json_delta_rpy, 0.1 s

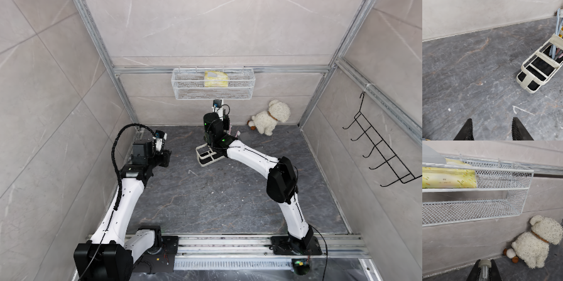R 505 3 340, 94 -33 -2, -33 -94 8, 9. L 338 270 242, 79 -20 -58, -26 -97 -1, 33. Camera -135 56 877, 65 1 -76, 0 -100 -1

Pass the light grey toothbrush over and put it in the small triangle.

{"right": {"position": {"x": -0.3, "y": -0.1, "z": 0.8}, "rotation": {"roll": 0.1, "pitch": -0.1, "yaw": 0.3}, "grip": 0.00}, "left": {"position": {"x": 0.5, "y": -0.3, "z": -1.5}, "rotation": {"roll": 0.2, "pitch": 0.1, "yaw": -0.2}, "grip": 0.36}}
